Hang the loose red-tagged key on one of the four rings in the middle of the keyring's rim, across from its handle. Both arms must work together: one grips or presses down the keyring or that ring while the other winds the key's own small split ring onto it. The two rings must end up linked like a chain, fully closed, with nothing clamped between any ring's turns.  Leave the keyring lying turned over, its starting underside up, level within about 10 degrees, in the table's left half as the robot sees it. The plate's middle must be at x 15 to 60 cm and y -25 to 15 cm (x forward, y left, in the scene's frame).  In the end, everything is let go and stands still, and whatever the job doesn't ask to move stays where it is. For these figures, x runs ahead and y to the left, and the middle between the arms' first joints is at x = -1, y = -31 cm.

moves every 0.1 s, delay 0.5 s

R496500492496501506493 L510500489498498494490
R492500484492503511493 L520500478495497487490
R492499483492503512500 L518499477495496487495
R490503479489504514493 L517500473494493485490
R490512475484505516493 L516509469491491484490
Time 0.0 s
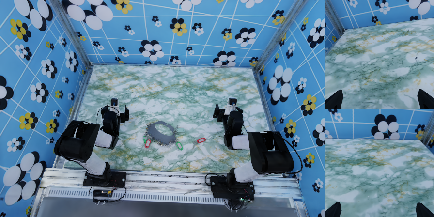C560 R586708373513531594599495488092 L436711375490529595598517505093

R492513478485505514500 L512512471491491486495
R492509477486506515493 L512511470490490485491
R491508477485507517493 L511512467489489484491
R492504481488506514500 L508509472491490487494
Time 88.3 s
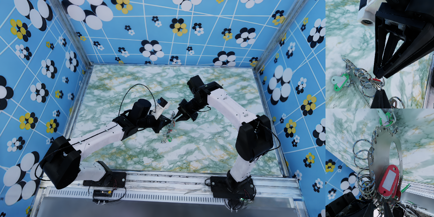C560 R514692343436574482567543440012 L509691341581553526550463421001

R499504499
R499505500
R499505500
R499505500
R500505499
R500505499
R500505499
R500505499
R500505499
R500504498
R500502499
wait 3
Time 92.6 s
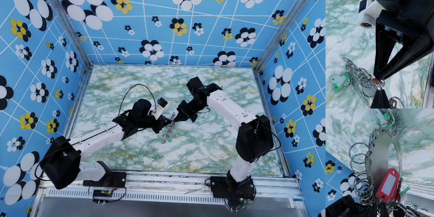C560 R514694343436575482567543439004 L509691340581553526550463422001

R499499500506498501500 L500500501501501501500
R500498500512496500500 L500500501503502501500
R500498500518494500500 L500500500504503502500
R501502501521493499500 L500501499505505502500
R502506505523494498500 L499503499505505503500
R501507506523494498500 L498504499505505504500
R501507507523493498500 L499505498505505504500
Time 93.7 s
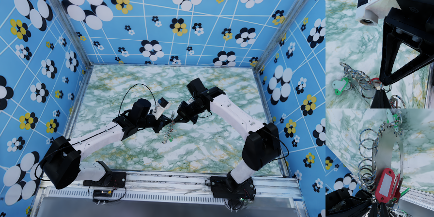C560 R514690341437578494571554455004 L510690340582551526546467417001

R501505510525494499500 L498505499505505504500
R501505511525494498500 L498505500505505504500
R500505511525494498500 L498506500505505504500
R500504512526495498500 L497506500505504504500
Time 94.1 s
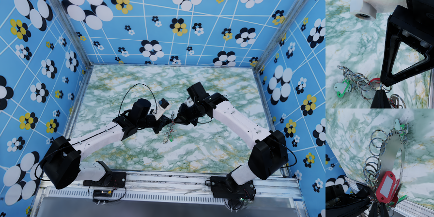C560 R514690340439579505575560471004 L510690340583550525542473414001

R500503512526495498500 L497506501505504504500
R500503512526495498500 L497506501505504504500
R499502513526495499500 L497506501505504504500
R499502513520497499500 L497506501503503504500
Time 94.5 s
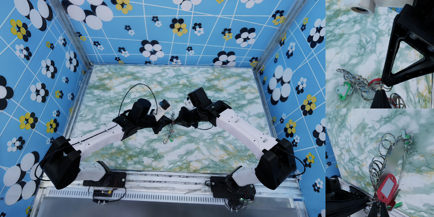C560 R515690339439578517577563489004 L510690339583550524539478410001

R499502514514499499500 L497506501501502503500
R499503514510500499500 L497506502500501503500
R499503513508501500500 L497506501
R499503512507502500500 L497506501
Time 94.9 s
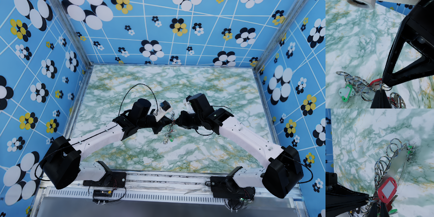C560 R515690338439574528578562507004 L511689339584550523535484408001

R500504512506502500500 L497506501
R500503510505502500500 L498506500
R500502509504502500500 L499506499498501502500
R501502507 L499505498
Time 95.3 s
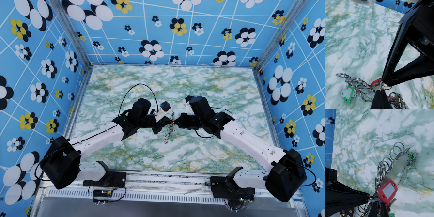C560 R515690339439573532579560514004 L510689339584550523534486407001

R501501505 L499504497
R500502502 L500503497
R500502501 L500501498
L500501498
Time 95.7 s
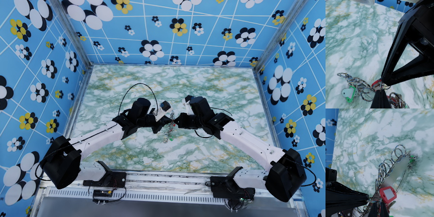C560 R514690340439571535578560516004 L510690340583551524534487407001

L500501498
hold
hold
hold
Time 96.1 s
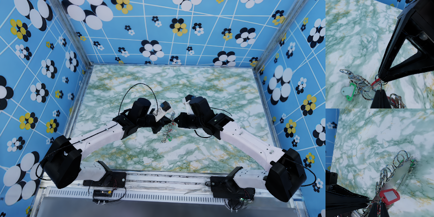C560 R514690341439570537578560517004 L510690340583551523534487407001

hold
hold
hold
hold
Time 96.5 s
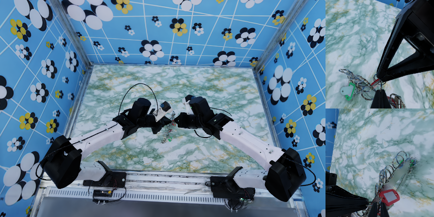C560 R514691341439570537579560516004 L510691340583552522533486407001

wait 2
R500499499504503501514
R500499499509507502506
R501498499514512504500
R499492500519514506500
R498487506522517508500
R497482511525519510500
R497480513526520511500
R498478514526520512500
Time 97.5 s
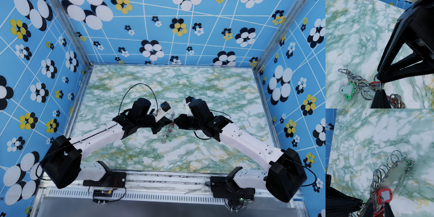C560 R515695339442569543580557516009 L509691340582552522534486407001

R499476515526521513500
R500475514527521513500
R500477513526522513500
R501478512526522513500
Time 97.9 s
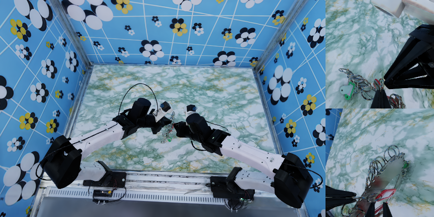C560 R514698337447560560582555517009 L509691340582552522534486407001

R502476511526522513500
R504474510527521514500
R505473508521516512495
R506472507514511511495
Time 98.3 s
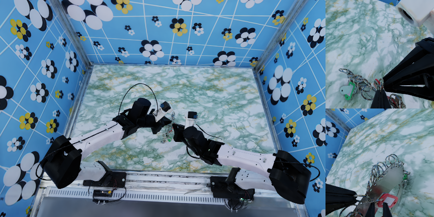C560 R513698338455542579582555518009 L509691340583552522534486407001

R505472505509508509500
R503479503506505506500
R502485501504503504500 L500502499
R501488501503502504500 L499503499
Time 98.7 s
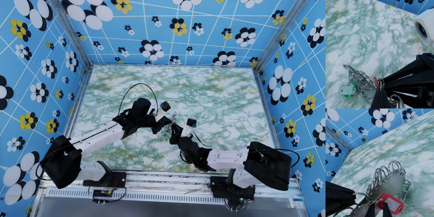C560 R512699340467522592582554517004 L510691340583552522534486407001

R500491500502501503500 L499503499
R499493499 L499503499
R498495499 L499503499
R498495499 L499503499
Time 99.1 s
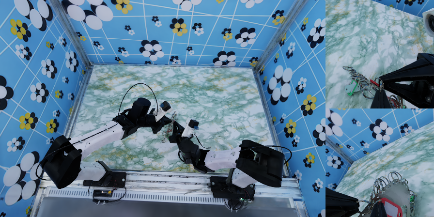C560 R514694341472514595580558515000 L510690340583551523533487407001

R497496499 L499503499
R497496499 L499503499
R497497499 L499503499
R497498499 L499503499
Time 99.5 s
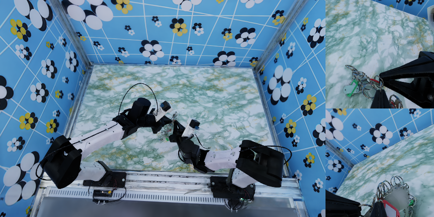C560 R515693342473512596580558515000 L510690340583551523533487407001

R497498499 L500502499
R497498499 L500502499
R497499500 L499502499
R497499500 L499502499
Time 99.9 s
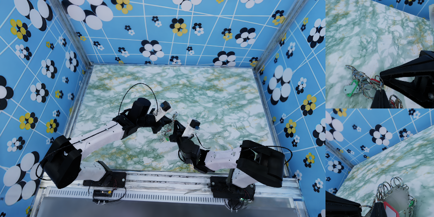C560 R515692342474512596580558515000 L510690340583551523534487407001

R498501501
R499502501
R499502501
R499502501
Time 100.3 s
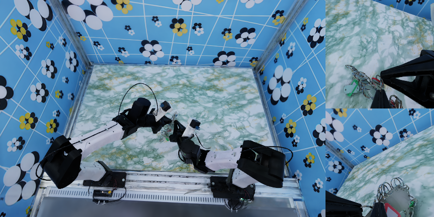C560 R515692341473511596579559515000 L510690340583551523534487407001

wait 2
R501503501
R502504501
R502504501
R502504501
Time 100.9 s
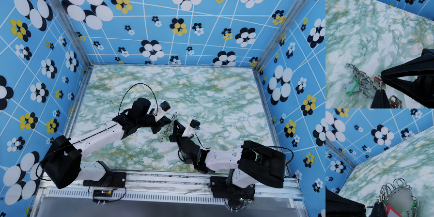C560 R514691341472511595578560516000 L509691340582552523534486407001

R502503501
R502503500
R502503500
R502503500
R503502498
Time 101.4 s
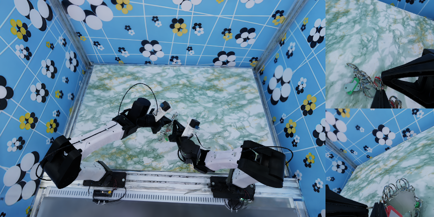C560 R513691341471511595578560517000 L509691340582552523534486407001

R504502495
R505501493499501499508
R507500490499501499508
R507499492500501499507
R509498493500501499507
R511501494500502498506
R511502494
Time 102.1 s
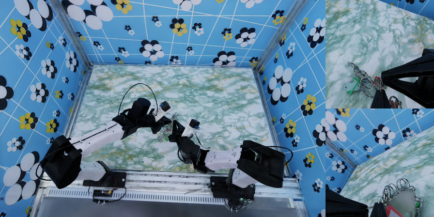C560 R513691341471512595578560517003 L509691340582552523534486407001

R510503495
R510504496
R509504496
R509504496
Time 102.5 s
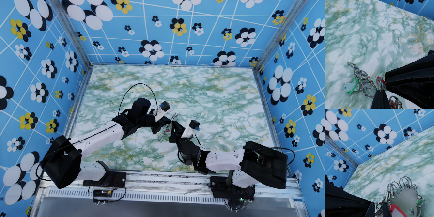C560 R513690339470511595578561518011 L509691340582552522534486407001

R507503498
R504502499
R502501500
hold
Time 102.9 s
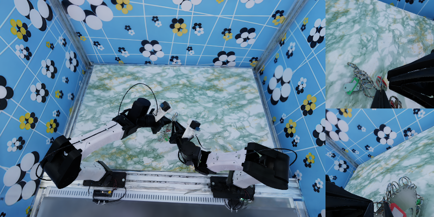C560 R514690338471511595578560517011 L509691340582552522534486407001

hold
hold
hold
R500498500495499496500 L500499501497498495500
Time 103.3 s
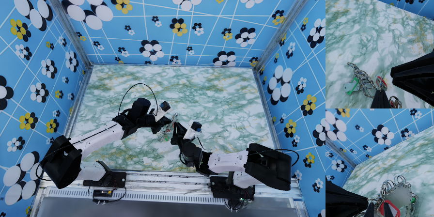C560 R515691338472512595579559516011 L509691340582552522534486407001

R500496500489499492500 L500499502494497490500
R498494500485498490500 L500499502492495485500
R495495501482497487500 L500497502490495483500
R497506500480497483500 L501493504491495481500
R501513500478497480500 L502489506491495480500
R503513499478497481500 L503490505491495480500
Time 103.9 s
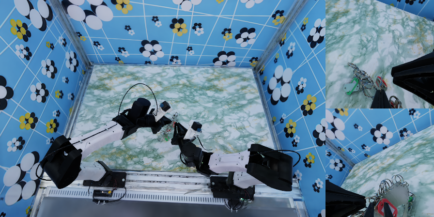C560 R517690337473516595581557514011 L510691340584550522534483408001

R504509499478497482500 L502491505491495480500
R504507499478497483500 L502491505491494480500
R503508500478497482500 L501490506491494480500
R503510500477498482500 L501489507492494479500
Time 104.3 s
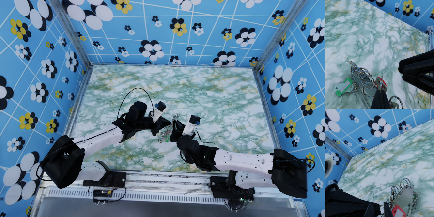C560 R514685338473535590586550507011 L509692339590538522536466413001

R503510500477498482500 L501488507492494479500
R504508500477498483500 L500487507492494479500
R504507499478498483500 L499485506493493479500
R505506499478498483500 L499484506494493478500
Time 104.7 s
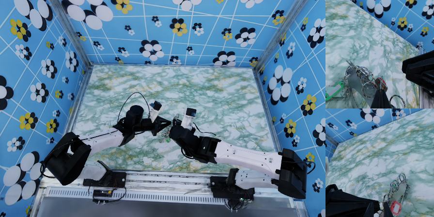C560 R514683339476551582591541501011 L510693339593528523535452419001

R505506498477497483500 L499484506494492479500
R506507497482498487500 L498484508496493484500
R507508495488498491500 L498483507500494488500
R508510494492498494500 L498484506502495492500
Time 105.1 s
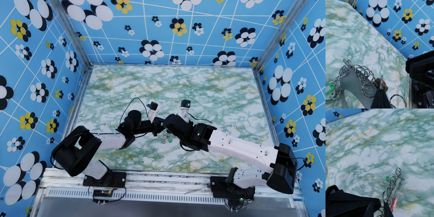C560 R513682340484571568597525496011 L510694340596514526529436429001

R505507497495499496500 L498491505502496495500
R503505500496499497500 L498497504501496498500
R502504501497500498500 L498499504501496499500
R501503502 L498501503500497499500
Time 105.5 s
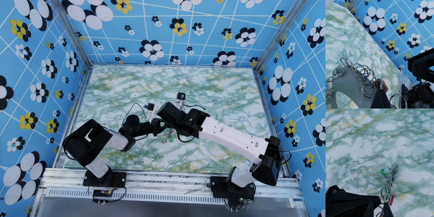C560 R513682341490581558598516494011 L510692341596504529523428434001

R499501502 L498501503
R498499501 L499501502
R498498501
hold
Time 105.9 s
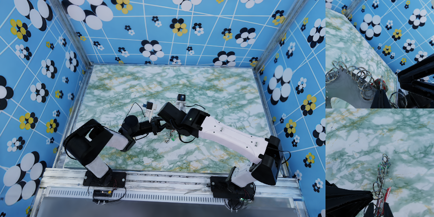C560 R514684339493583555599513494011 L510690341595500531521428434001

hold
hold
hold
R500499501495505502500 L500500500502501504500
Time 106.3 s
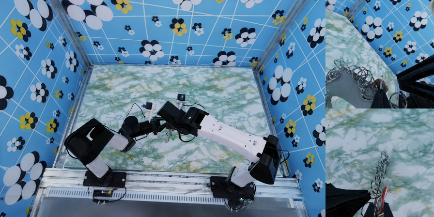C560 R514684340493584554599513494011 L510690342595499532522428434001

R500499501490511505500 L499500500504502507500
R499500502486516507500 L500500499505503511500
R501502499483518508500 L501498499507504512500
R502504497481519508500 L501497500507505513500
R503505495480520509500 L501500500507505514500
R502505495480520509500 L501502499506505515500
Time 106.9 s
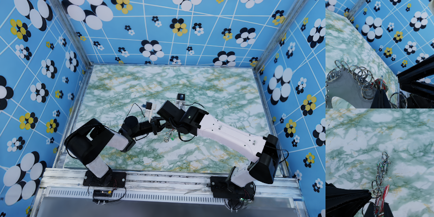C560 R513683341493586551598515488011 L510691342595502532524429434001

R502505494480520509500 L501502498506505515500
R501505494479520508500 L500502498506505515500
R501506494479520508500 L500501498506506514500
R501506494479520508500 L500501497506506514500
